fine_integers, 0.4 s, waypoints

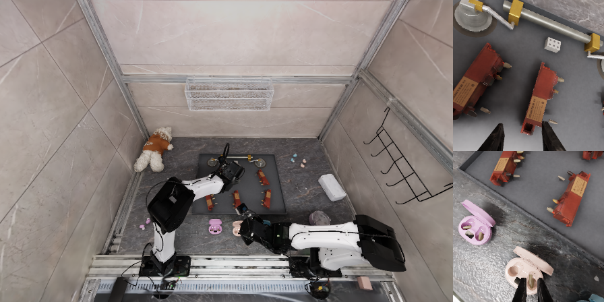R 146 -16 83, 52 40 -76, 58 -81 -4, 11. L 393 43 74, 63 -7 -77, 21 -94 26, 36. Camera -121 62 902, 64 0 -77, 0 -100 1
14627,-1599,8327,-26115,-8163,-9521,1105,39303,4328,7449,27680,4231,9665,3647

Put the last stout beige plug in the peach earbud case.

22828,2504,8654,-20917,-14682,-7942,1546,28382,12942,10642,27106,4914,9000,3706
